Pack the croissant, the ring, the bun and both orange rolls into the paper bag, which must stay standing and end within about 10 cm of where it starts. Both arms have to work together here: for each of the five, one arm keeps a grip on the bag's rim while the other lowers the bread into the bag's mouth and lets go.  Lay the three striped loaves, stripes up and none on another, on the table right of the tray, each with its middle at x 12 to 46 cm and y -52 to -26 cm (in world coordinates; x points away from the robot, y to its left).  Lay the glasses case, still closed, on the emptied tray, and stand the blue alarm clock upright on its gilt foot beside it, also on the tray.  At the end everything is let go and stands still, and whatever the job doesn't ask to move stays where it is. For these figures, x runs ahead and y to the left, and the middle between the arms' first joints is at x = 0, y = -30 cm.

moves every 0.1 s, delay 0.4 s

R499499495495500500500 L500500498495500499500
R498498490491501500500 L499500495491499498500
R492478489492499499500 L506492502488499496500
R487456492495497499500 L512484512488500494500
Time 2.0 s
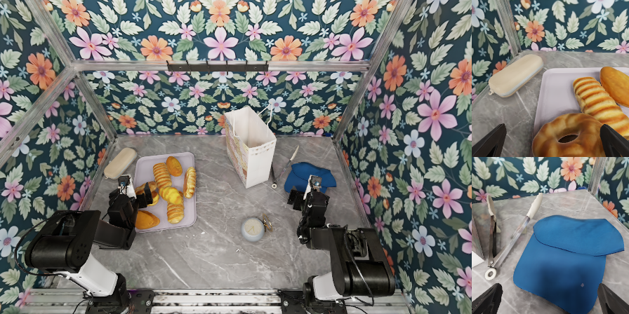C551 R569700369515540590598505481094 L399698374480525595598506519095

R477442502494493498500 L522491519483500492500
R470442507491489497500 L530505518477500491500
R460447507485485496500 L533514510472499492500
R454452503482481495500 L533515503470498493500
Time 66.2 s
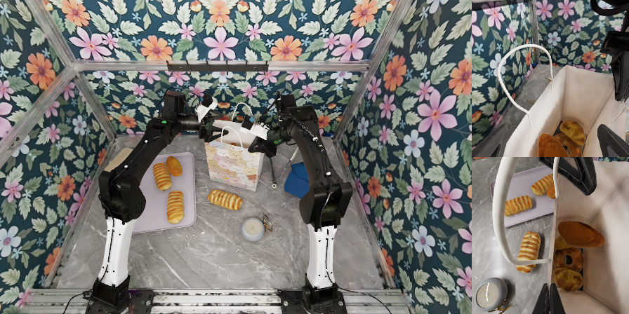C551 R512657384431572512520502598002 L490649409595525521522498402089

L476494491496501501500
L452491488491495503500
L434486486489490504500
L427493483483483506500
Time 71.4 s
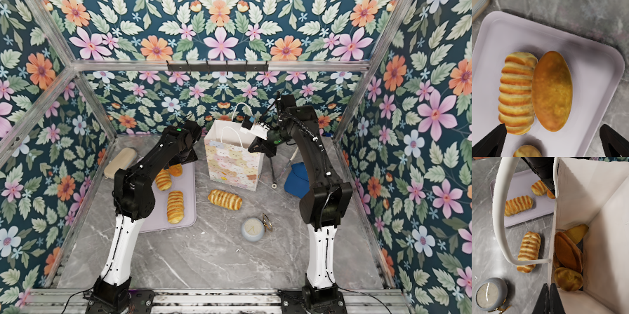C551 R512657384431572512520502598002 L436700403464589529585518549094

L500503499
L494512509
L488520519501500499500
L483530522
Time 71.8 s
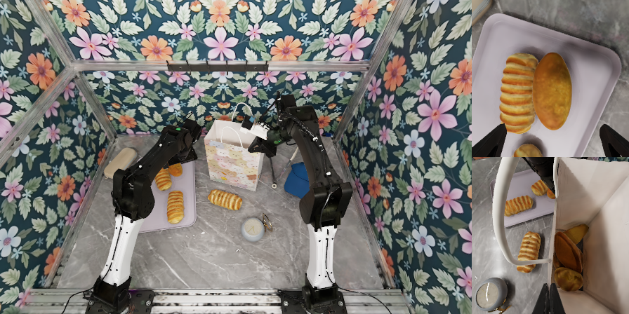C551 R512657384431572512520502598002 L436699403465589530586518549094

L480543523
L481552516495501501500
L485557509492501501500
L493549503492502501500
L497537500493502500500
L499528500495502500500
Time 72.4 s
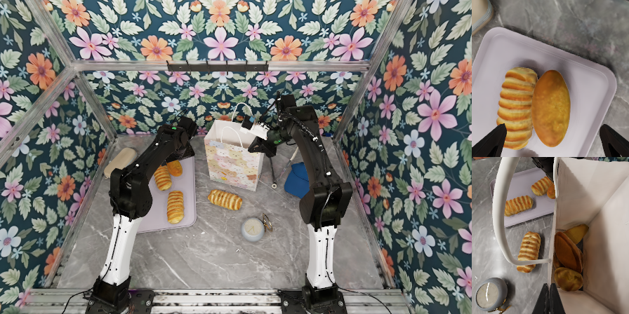C551 R512657384431572512520502598002 L432700408466587534585513551094

L499526500495502500500
L499526499495502500500
L499526498494502500500
L498525498494502500500
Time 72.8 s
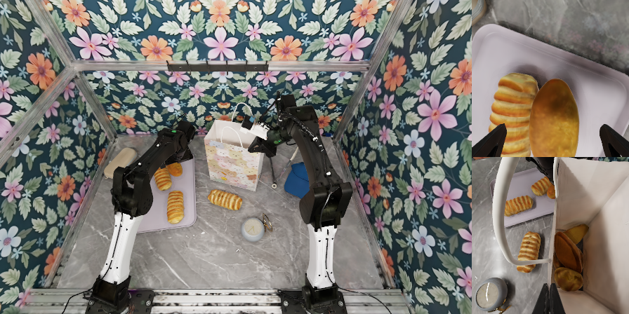C551 R512657384431572512520502598002 L429707410464588532584515551094

L499519498495501500500
L499509499
hold
L501494501
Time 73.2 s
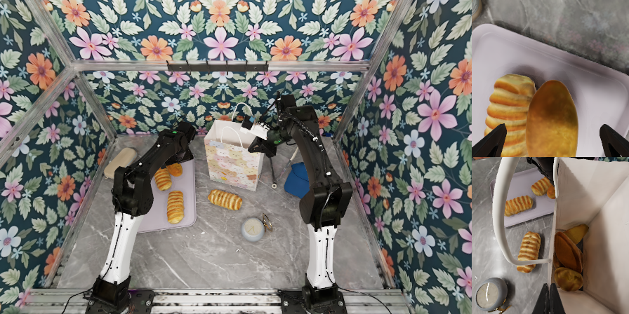C551 R512657384431572512520502598002 L429710410464588531585516550094

L501494501
L501494501
L500495501
L500495501
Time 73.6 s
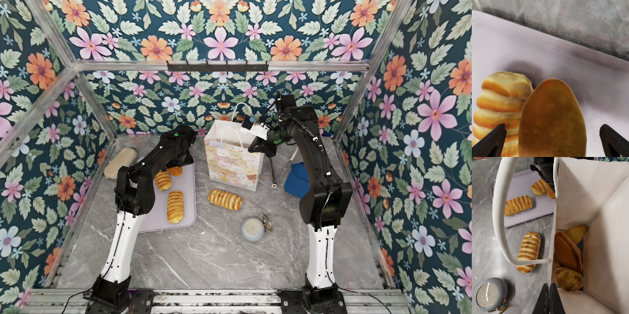C551 R512657384431572512520502598002 L429715409464589528585519549094

L500495501
L500495501
L500496500
L500497500
L500498500
L500498500
L500498500
L500498500
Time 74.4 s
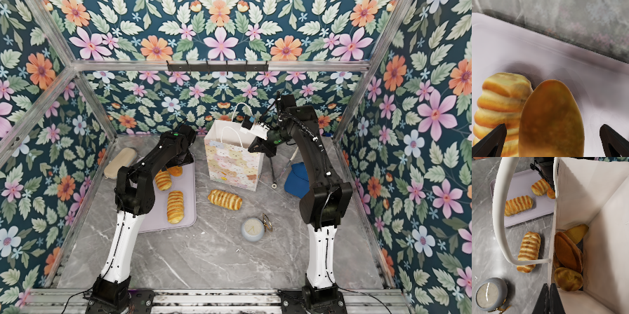C551 R512657384431572512520502598002 L429714410465589528585518549094

L500498500
hold
L500498500501500500460
L500498500501500500460
L500498500501500500460
L500498500501500500460
L500498500501500500460
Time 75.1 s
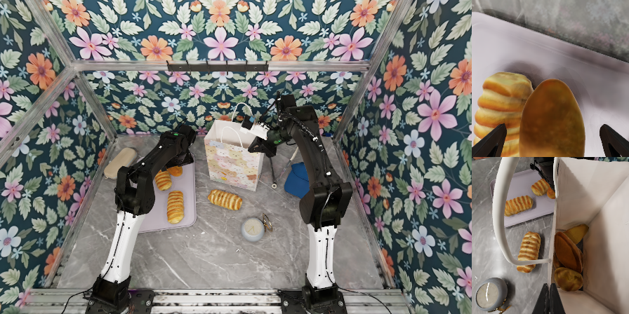C551 R512657384431572512520502598002 L429714410465589528585519549077

L500498500500500500460
L500498500500500500460
L505485501499504497490
L510471502498507493490
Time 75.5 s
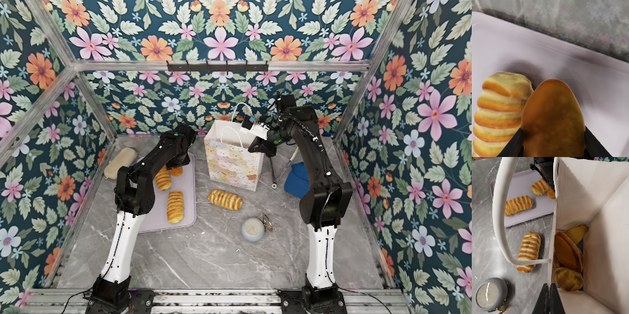C551 R512657384431572512520502598002 L429714410465589528585518549051

L512445505503515485490
L512426506507520478490
L515430505509526475490
L522436510512530473490
